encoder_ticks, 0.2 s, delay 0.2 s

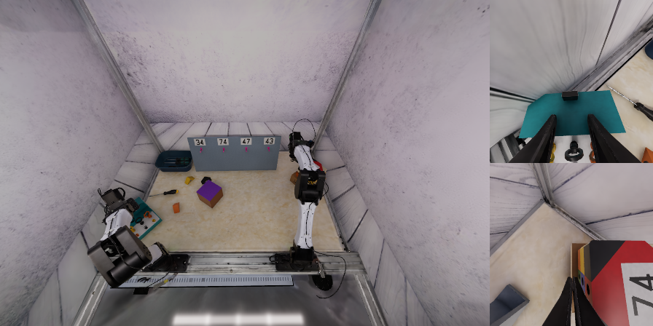R joints -3 132 123 -58 28 42, 529 -426 145, 32 -50 -80, -80 -59 6, 0. L joints 43 68 37 -16 -6 -5, 227 541 124, 43 54 -73, 77 -64 -2, 42. Camera -142 -67 893, 66 0 -75, 0 -100 0
2009,3552,3446,1388,2367,2527,0,2538,2825,2464,1867,1977,1988,42

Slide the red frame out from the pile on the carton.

2008,3551,3458,1380,2366,2527,0,2538,2825,2464,1867,1977,1988,42
